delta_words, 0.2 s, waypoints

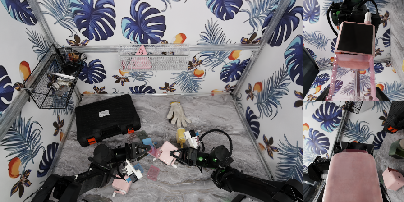R 85 646 291, -99 -8 15, -3 94 35, 54. L -13 642 308, 98 -11 14, 7 96 26, 54. Camera 872, 0 74 67, 100 0 0

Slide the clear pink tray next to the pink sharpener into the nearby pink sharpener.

R right 1 away 2 cw 1 close 41 L right 2 up 3 away 5 ccw 2 tipright 1 close 41
